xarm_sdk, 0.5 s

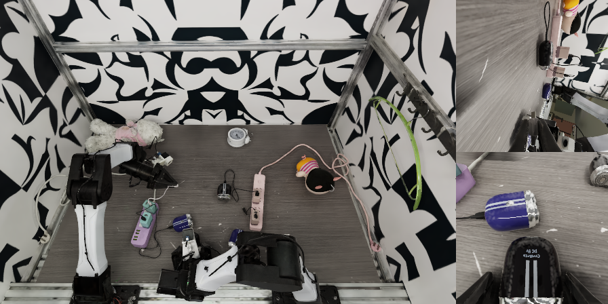R 151 53 19, 80 15 -59, 19 -98 1, 77. L 378 141 59, -20 -90 -38, -4 -38 92, 8. Camera -132 -67 891, 63 0 -78, 0 -100 0
right.set_servo_cartesian([151.0, 53.2, 18.9, 179.5, -54.0, 11.4])
right.set_gripper_position(675)
left.set_servo_cartesian([377.8, 141.2, 59.0, 112.5, 2.2, -11.5])
left.set_gripper_position(73)

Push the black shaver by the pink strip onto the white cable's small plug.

right.set_servo_cartesian([151.1, 53.2, 15.9, 179.7, -53.7, 10.8])
right.set_gripper_position(664)
left.set_gripper_position(0)
